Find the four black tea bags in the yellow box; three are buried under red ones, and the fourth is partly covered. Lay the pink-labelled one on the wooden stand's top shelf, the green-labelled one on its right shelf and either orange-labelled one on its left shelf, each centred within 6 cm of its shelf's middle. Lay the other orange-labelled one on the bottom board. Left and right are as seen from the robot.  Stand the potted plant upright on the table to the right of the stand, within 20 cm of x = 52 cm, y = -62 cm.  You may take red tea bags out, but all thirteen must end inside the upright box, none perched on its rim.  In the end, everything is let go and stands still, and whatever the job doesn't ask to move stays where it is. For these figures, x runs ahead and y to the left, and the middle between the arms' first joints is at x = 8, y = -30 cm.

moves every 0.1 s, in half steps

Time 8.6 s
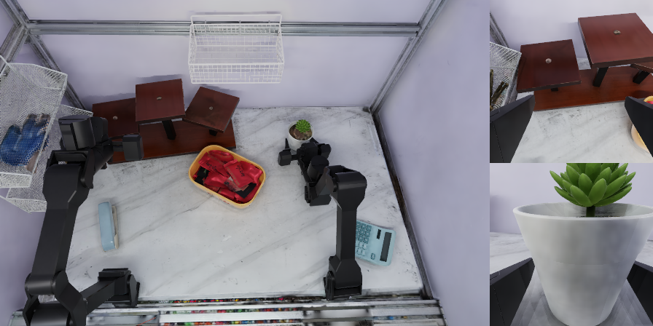C560 R556732409480507598598501520085 L419669364496562579600502504086

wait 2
R507494473495500497500
R513492444489502497500
R508480421477498494500
R503470410471496492500
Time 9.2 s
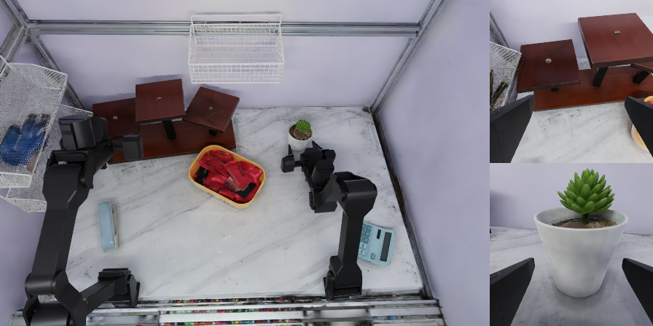C560 R558728397480518596598500521085 L419669364496562579600502504086

R476442411452488487500
R451418418436480481500
R429412419426476475500
R420420417424474474500
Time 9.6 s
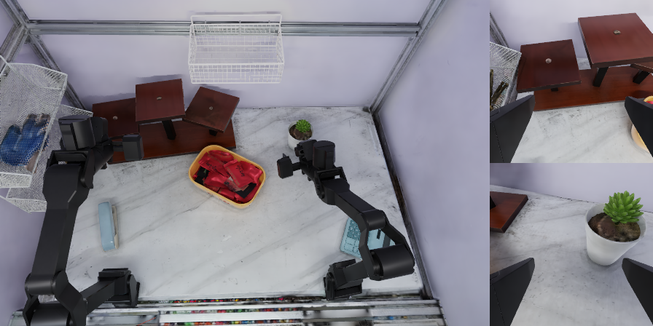C560 R547712381473560575594499535085 L419669364496562579600502504086

R397446432430476474500
R380480443435478475500
R366512455443480475500
R367524463448484478500
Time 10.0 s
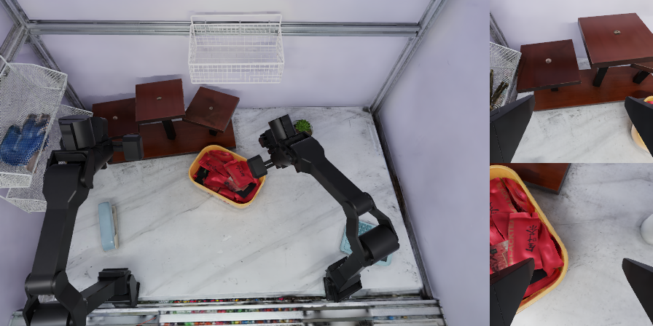C560 R523709370477590538587502549085 L419669364496562579600502504086

R371538471452484478500
R380542472455486480500
R428550487474492489500
R468558499491496496500
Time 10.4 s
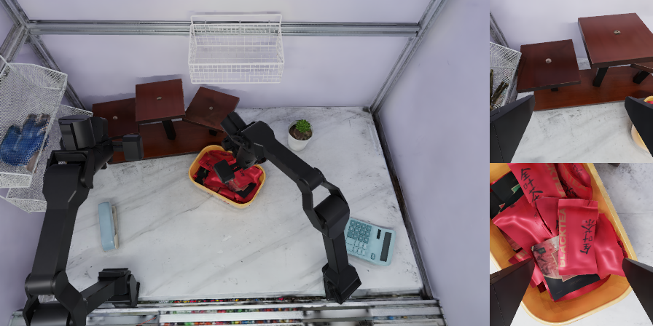C560 R504718366486598513584505554085 L419669364496562579600502504086

R493536506
R498512501
hold
hold
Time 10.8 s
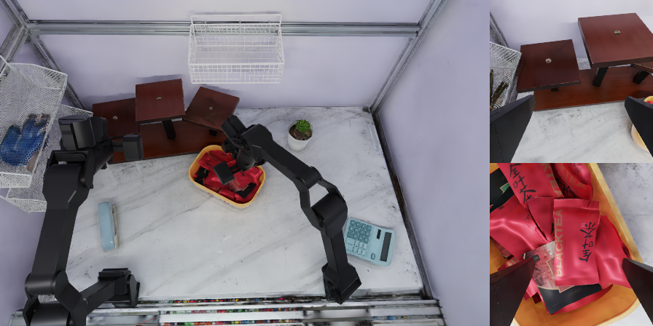C560 R504721366486598513584505554085 L419669364496562579600502504086

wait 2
R495518506500500500494
R491536511500500500494
R491542511499500498488
R494538508499500498491
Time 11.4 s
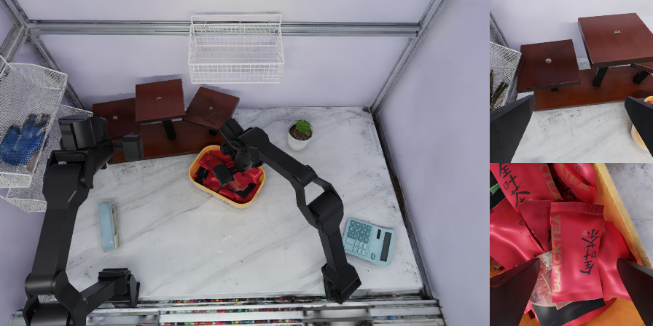C560 R502727368486598513584505554069 L419669364496562579600502504086

R495532504500500500493
R497530503
R496518501
R500512500
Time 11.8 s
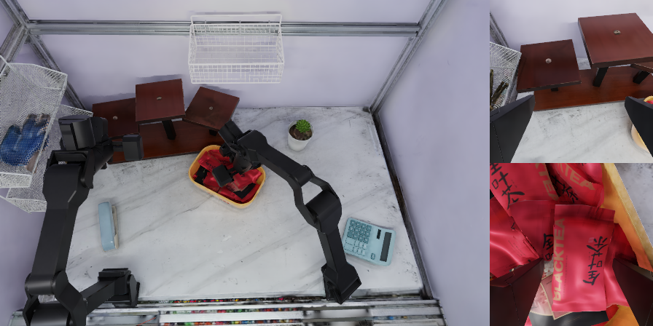C560 R501730369485598514584505555066 L419669364496562579600502504086

R501508498
R502508499
R501508498
R501506498
R501506498
R502504499
R502504499
R501504498
R501504498
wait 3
R502502501498500501495
R502502501500500500495
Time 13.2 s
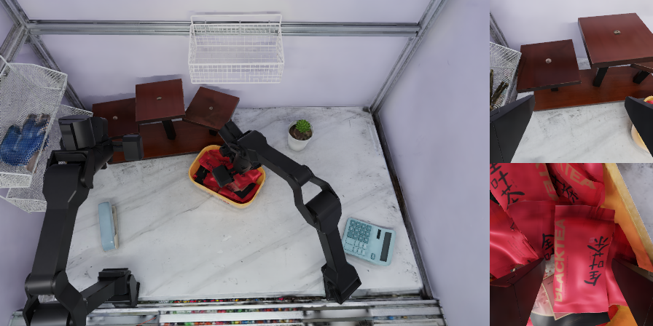C560 R501731369485598514584505554061 L419669364496562579600502504086

R500504500499500498492
R499502498499500498492
R500500500500500500495
R502502501500500500492
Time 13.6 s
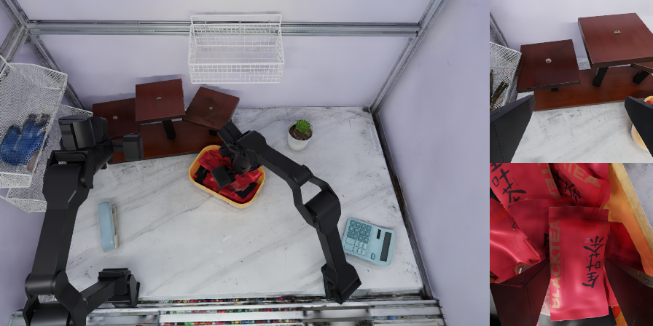C560 R501731368485598513583505555050 L419669364496562579600502504086

R502500501500500500492
R500500500500500500492
R502500499500500500492
R502500501500500500495
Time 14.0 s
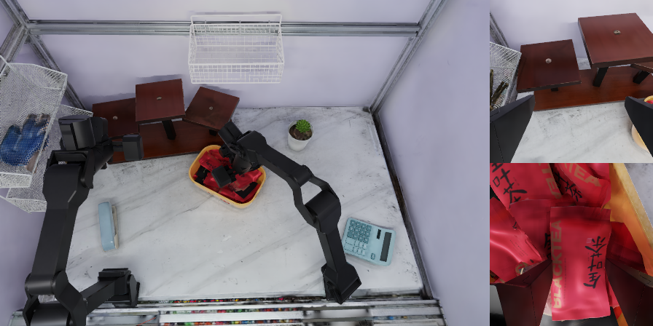C560 R501731368485598513584505555047 L419669364496562579600502504086

R501500502500500500495
R500472500500500500506
R499444498
R504416499 L525514499498518507500
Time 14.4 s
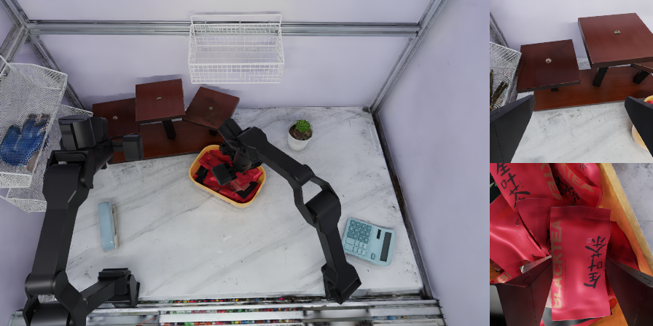C560 R502726368487598512584505554047 L420670364497562579600502502086

R507400496 L550528500493538512500
R544416487505494503500 L581546500489560520500
R580440473507488504500 L598556499488572524500
R608468465509486504500 L607562496487580527500
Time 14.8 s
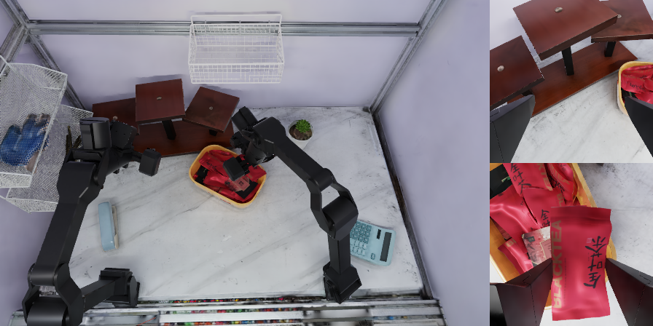C560 R513712365485598514581504558047 L436679363520568570591514461086

R618486460509486504500 L607564496487582529500
R623494458510484505500 L607562496487582529500
R623494458512484505500 L605560497487580527500
R620494461512484505500 L605560497487580527500
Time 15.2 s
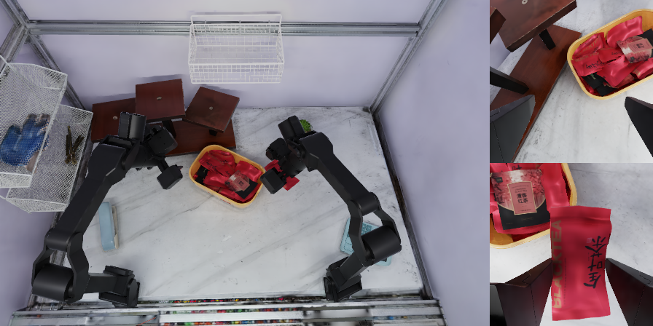C560 R538710357480596518575503567047 L457692363540580546551522417086

R618494462509484504500 L605562497487582527500
R591494470507488504500 L607560496487582529500
R566494477507492502500 L605558495487582527500
R530494487505496503500 L605558495487582527500
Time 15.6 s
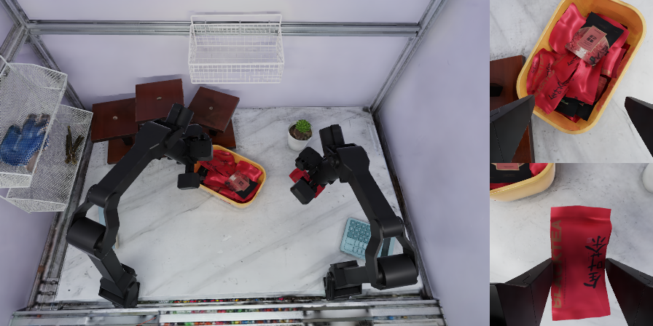C560 R556709351477595521570502572047 L479704362541590513493517402086

R510496497 L601560496487580527500
R496494501 L598564499489574526500
R496496501 L592566501488570524500
R496496501 L559564504490540515500
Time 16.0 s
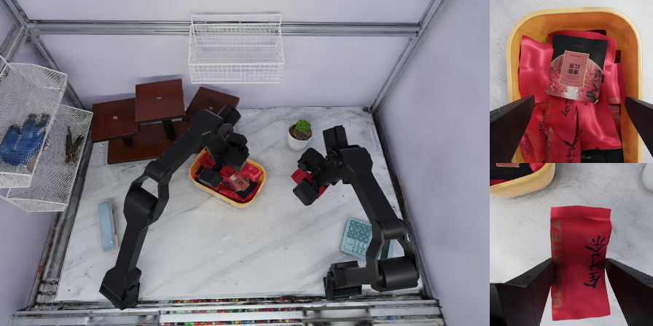C560 R556709351476595521569502572047 L498717362526596488445504416086

R496494501 L533558505494514508500
R498496501 L510534507
L503512503
hold
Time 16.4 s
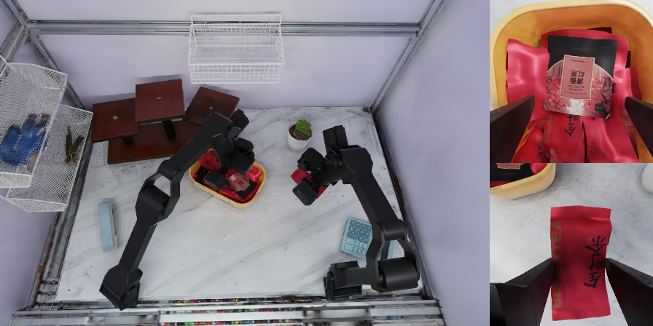C560 R556709351475595521569502572047 L500724362523596484443500418086

hold
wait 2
L508514498494496500500
L515528496487494499500
L515530494487496499500
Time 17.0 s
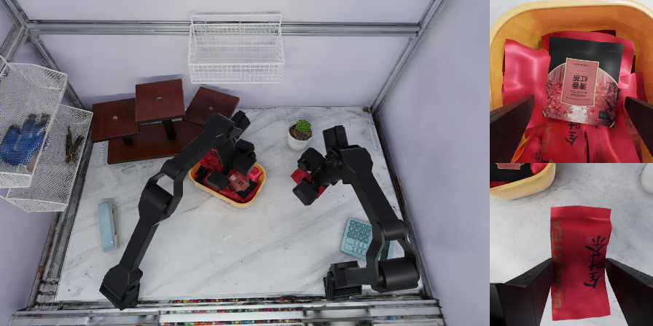C560 R556709351475594522569502572047 L501727362523595480445496417086

L510528493490498503500
L507522494493500504500
L507522494495500504500
L503512495
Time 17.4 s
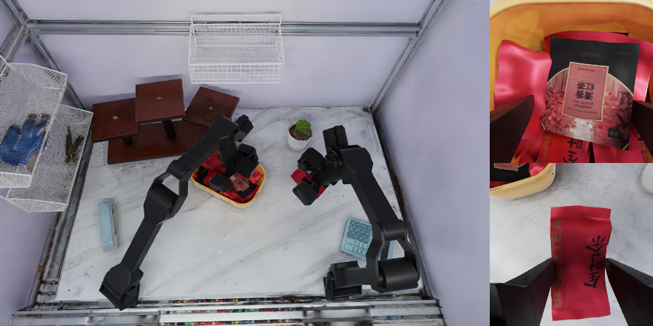C560 R556709351475594522569502572047 L503731361521595476445492417086

L501506498
hold
hold
L501508498
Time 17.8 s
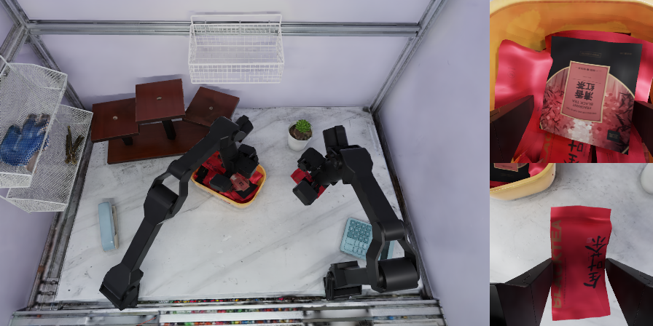C560 R556709351475594522569502572047 L503731361521595476445492417086

L499512498
L499510498
L499508498
L499506498
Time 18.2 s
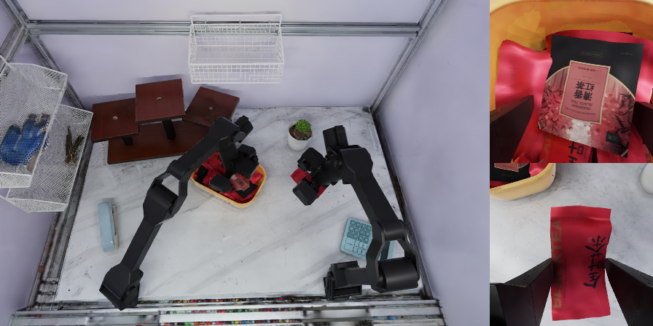C560 R556709351475594522569502572047 L503732361522595477446492417086

L499506498
L499506498
L499506498
L499506498
L499506498
L499504498
L499504498
L499504498
L499506498
L499506498
L499506498
L499504498498500501495
L499504498498500501495
L500504500498500501495
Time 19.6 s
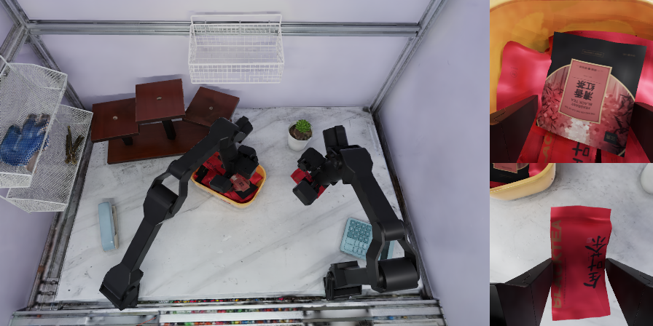C560 R556709351475594522569502572047 L503732360522595476446491417079

L500502500500500500495
L500504500500500500495
L500504500500500500495
L500502500500500500495
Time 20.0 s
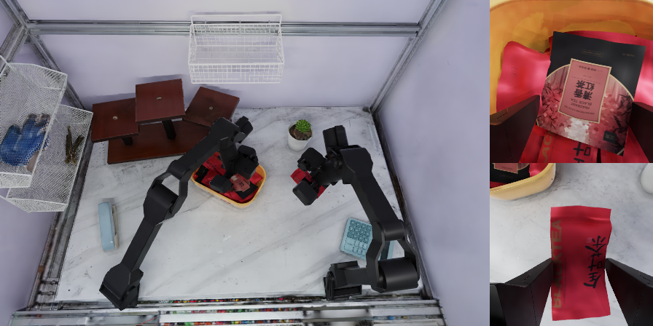C560 R556709351475594522569502572047 L503732360522595476446491417076

L500502500500500500495
L500504500500500500495
L496486499502500499508
L494470500
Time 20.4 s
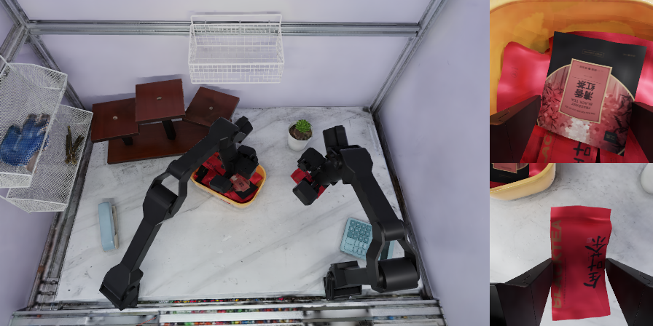C560 R556709351475594522569502572047 L503731360522595476446492417075

L489446497507500496500
L485422498512500492500
L484428501512500492500
L485440500509500495500
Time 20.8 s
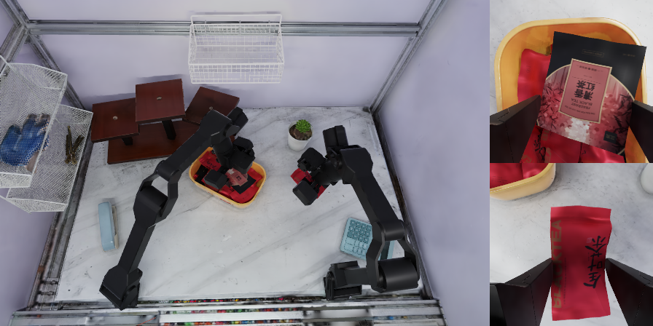C560 R556709351475594522569502572047 L500718360526595483445499416075

L494468500
L498486501
L501496502
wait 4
R473502506497494497500 L479484506501482496500
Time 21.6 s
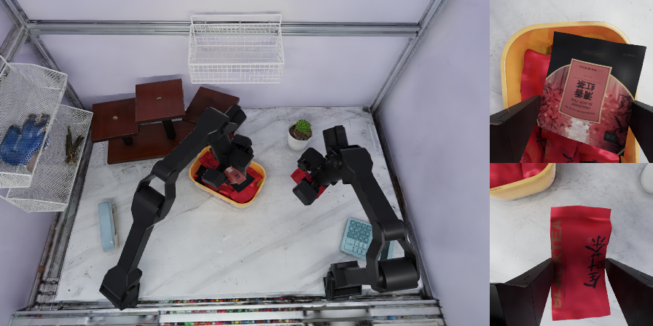C560 R555709351475595521569501573047 L499715360526595484446501416075

R446506514496488495500 L459470510502462493500
R406510521496480493500 L430454518502438491500
R384512525493476491500 L415444522504424491500
R368512527493472490500 L407438523503416489500
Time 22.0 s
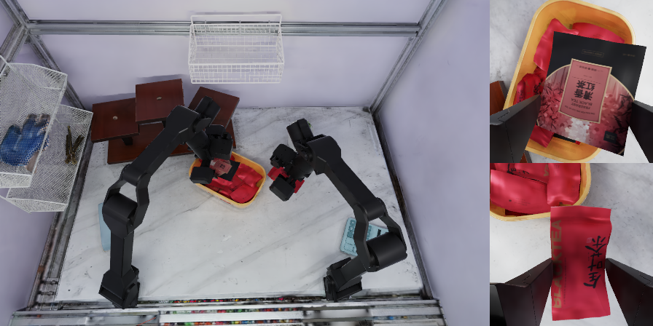C560 R536711356478596515557501582047 L485705364535594500487505401075

R371512531493474490500 L407438523502416487500
R384528531493478491500 L407438523502416487500
R395542532496482493500 L405436523503416489500
R421560531497490497500 L402436522501416489500
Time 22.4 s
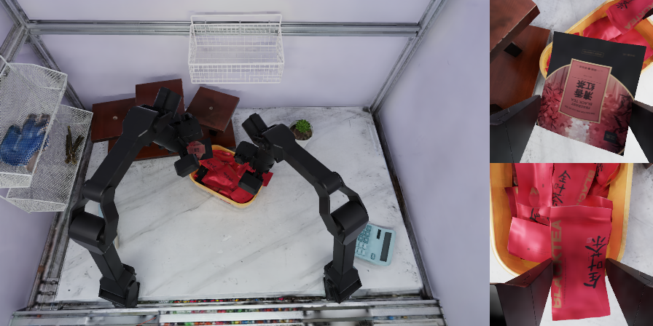C560 R513718362482598507545502589047 L466692368536590524545506411075

R444572531 L402436522501416487500
R471566523 L406438529504416486500
R486552510 L406436535505416488500
R496528501 L418446561507422490500
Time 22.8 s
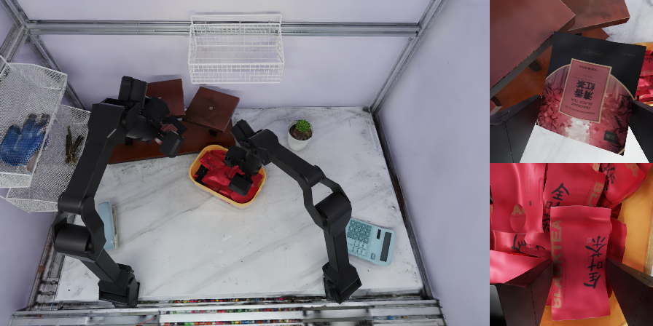C560 R508730365482598507544502590047 L447680375523587544587502450075

R500512500 L430454583511428488500
L457474602514448492500
L478488610515464494500
L493504598512478497500
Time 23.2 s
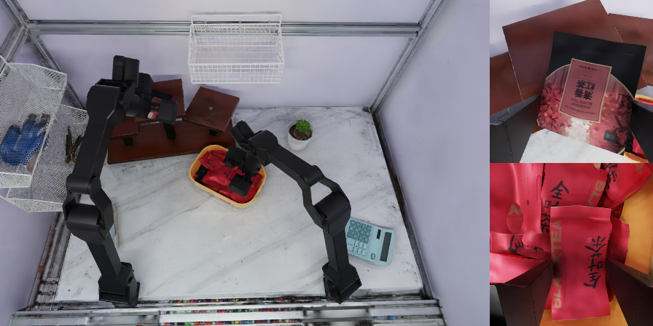C560 R508730365482598507544502590047 L440676395510582557598501482075

L495512583510484497500
L498520552504492499500
L501522531
L501514510
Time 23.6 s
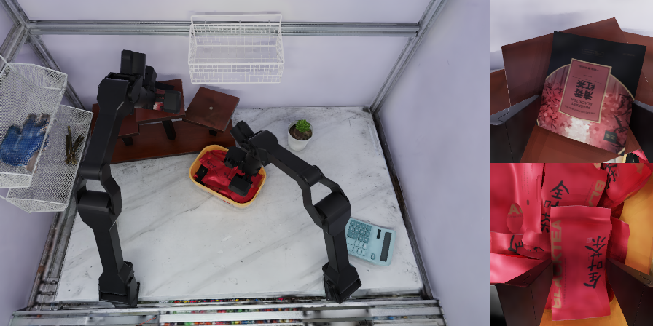C560 R508730365482598507544502590047 L440680405508580559599500487075

L499504504
hold
hold
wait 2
R500500500502500499515 L500500500502500499514
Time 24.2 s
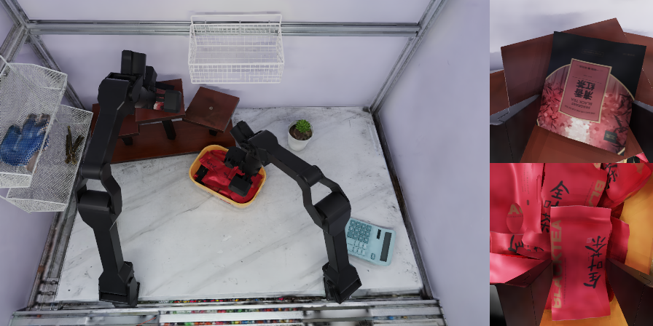C560 R508730365482598507544502590049 L440680405508580559599500487077

R500500500502500499515 L499500498500500500511
R502500499500500500509 L500500500500500500507
hold
hold
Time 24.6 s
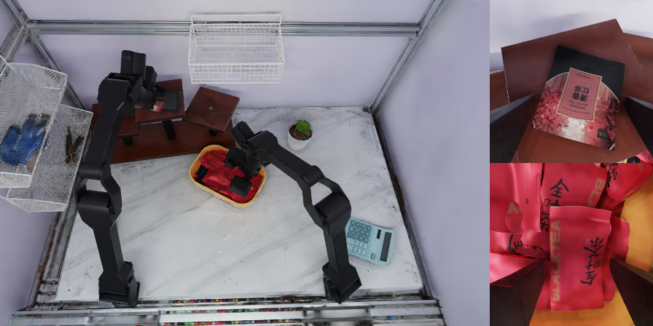C560 R508731365482598507544501590060 L440680405508580560599500487086

hold
hold
R495474497 L496492478
R493446498 L494486456
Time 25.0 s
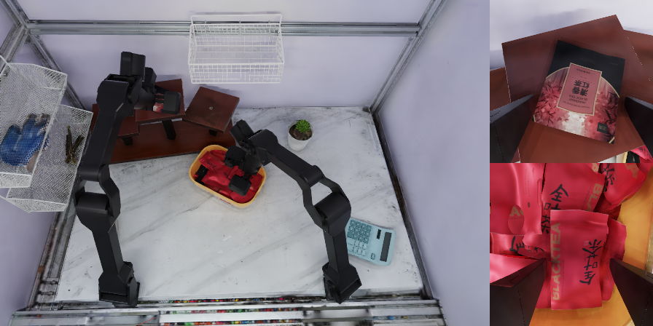C560 R507727365482598508544501590060 L439679402508580559599500487086

R460432491501496498500 L487484433498504501500
R427430484501490498500 L479486421494508502500
R403452480501486498500 L463500407487518504500
R400474479501484498500 L450512398483526505500
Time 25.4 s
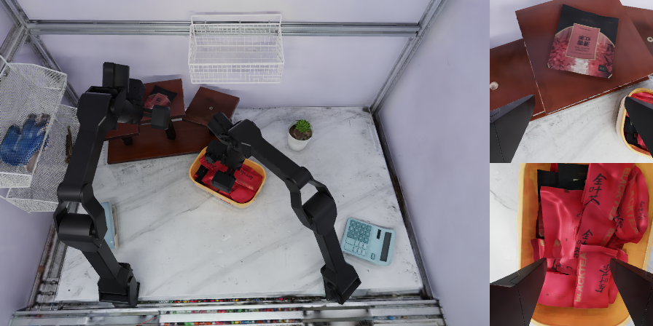C560 R492716362483598507537500593060 L433677386511583554598500479086

R437512489499492498500 L445518395481528507500
R472540498 L448518398481528507500
R497536505 L459512422487522504500
R500514500 L471508444490516503500
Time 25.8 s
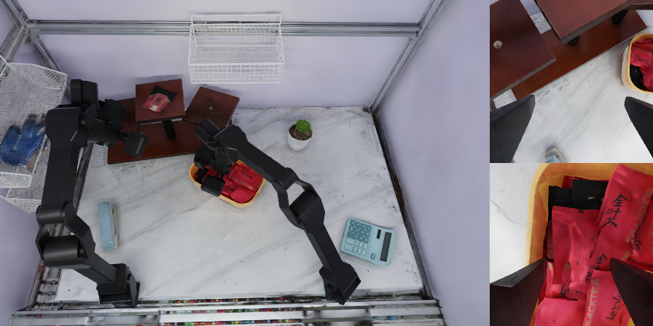C560 R487722362484599506535500594060 L424680368516589542593501462086

L488504474494508502500
L495502491
hold
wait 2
R494516502494508502500
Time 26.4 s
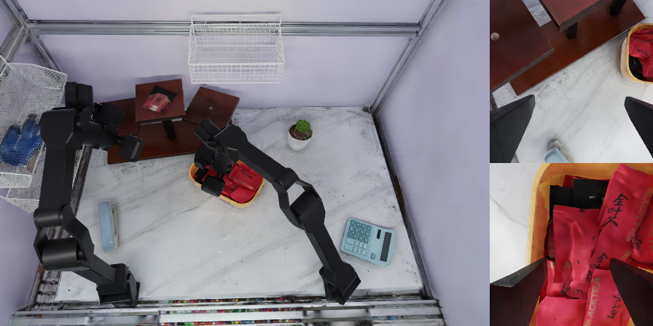C560 R487722361484599506536500593060 L423680366517590540592500460086

R487534499489518505500
R488538501491514505500
R492534502497508503500
R492530502
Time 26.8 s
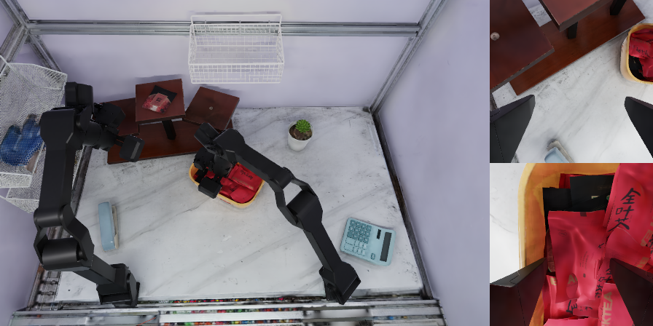C560 R485728362482598503543505590060 L423680366517590540592500460086

R494530502
R496516501
R500508500
hold
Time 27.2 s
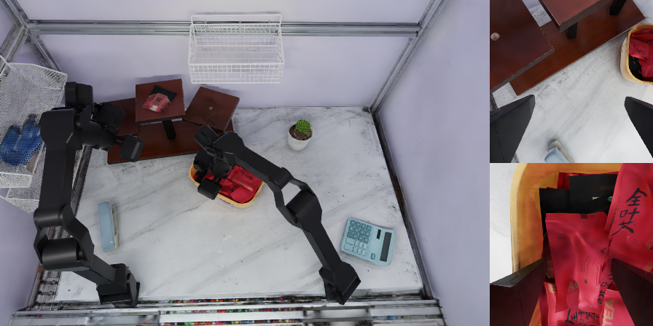C560 R484731362482598504544505590060 L423680366517590540592500460086

hold
hold
R500502500499500498495
R500502500499500498495
R500500500500500500492
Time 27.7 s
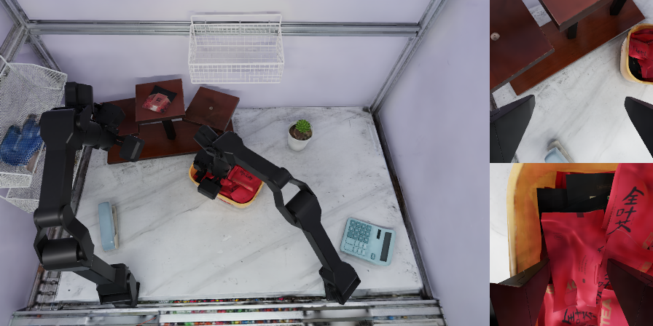C560 R484731362483598504544504590053 L423680366517590540592500460086

R500500500500500500492
R500502500500500500492
R499500498500498500492
R499500498500498500495
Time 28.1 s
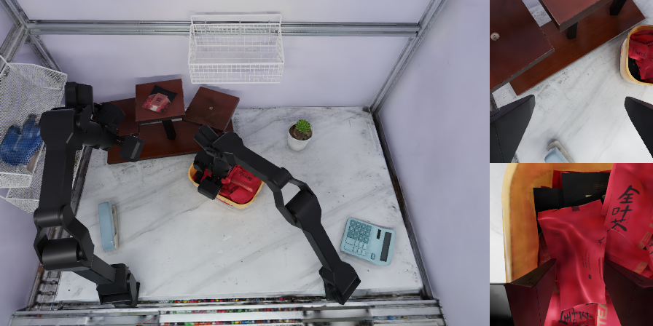C560 R484731362482598504544504590040 L423680366517590540592500460086

R500500500500500500492
R500500500500500500492
R500498500500500500495
R500500500500500500492
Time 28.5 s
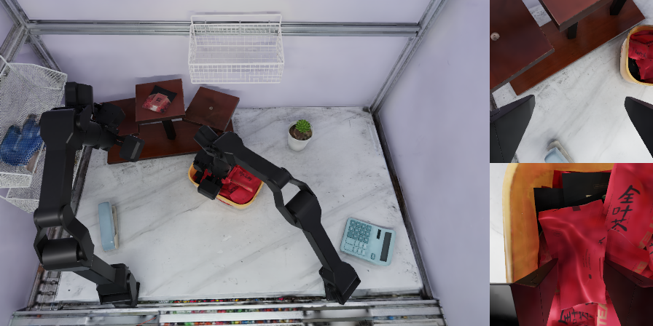C560 R484731362482598504543504590038 L423680366517590540592500460086

R501500502500500500495
R500500500500500500495
R509478495500500500506
R518454491
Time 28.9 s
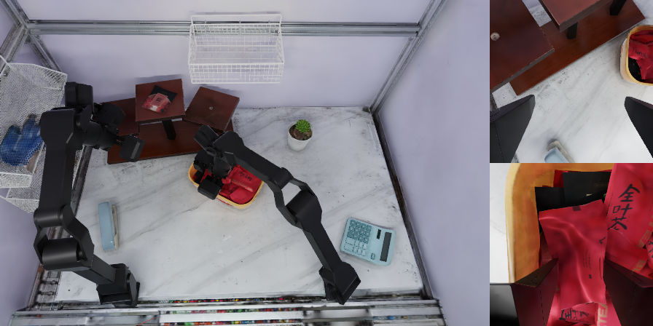C560 R485729361483598503543505590037 L423680366517590540592500460086

R522444490
R521444494
R512466499
R504488499
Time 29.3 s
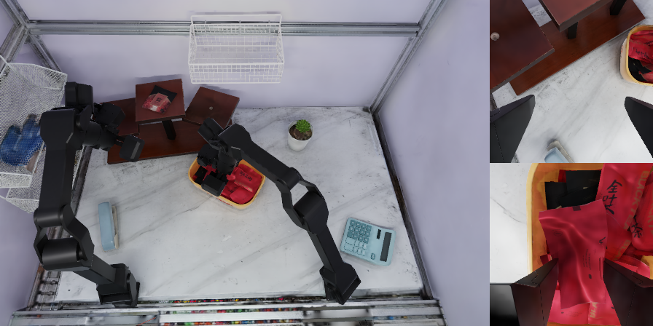C560 R489720360483598503544505590037 L423680366517590540592500460086

hold
hold
hold
hold
R531498493498506492500
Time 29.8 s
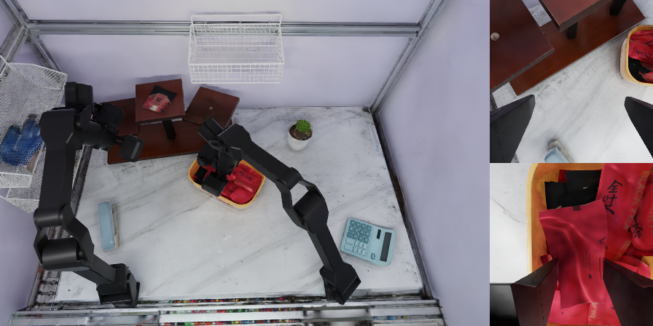C560 R489720360483599503544505590037 L423680366517590540592500460086

R561500487496512487500
R583512484497516482500
R591526482498516480500
R555538490499510488500
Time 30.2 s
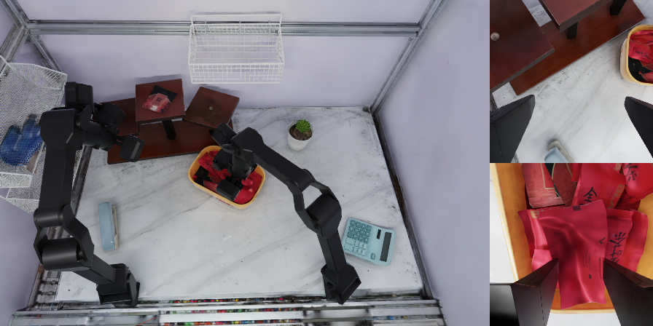C560 R504723356495600502552501585037 L423680366517590540592500460086

R518544499
R501528502
R499510498
hold
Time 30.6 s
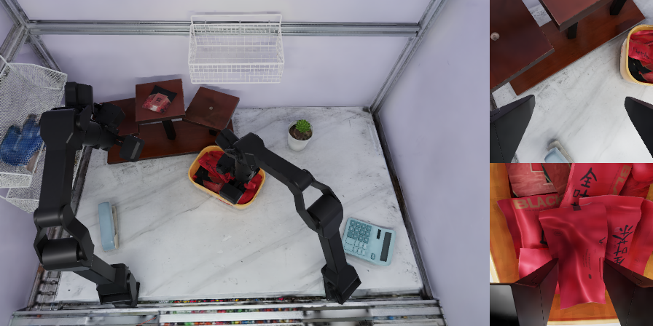C560 R505728356496600502553501585037 L423680366517590540592500460086

hold
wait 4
R501500502500500500520
R501500502500500500520
R500500500500500500512
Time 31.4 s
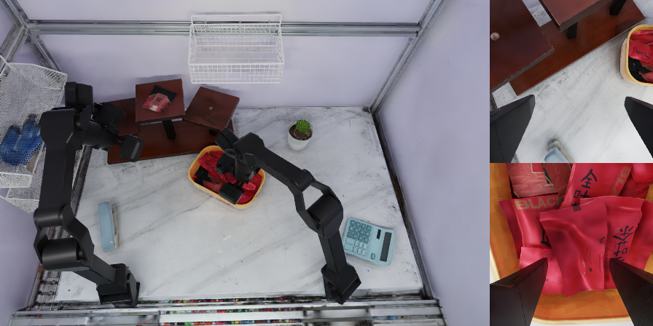C560 R505728356496600502553501585059 L423680366517590540592500460086

hold
hold
hold
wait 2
R495472506
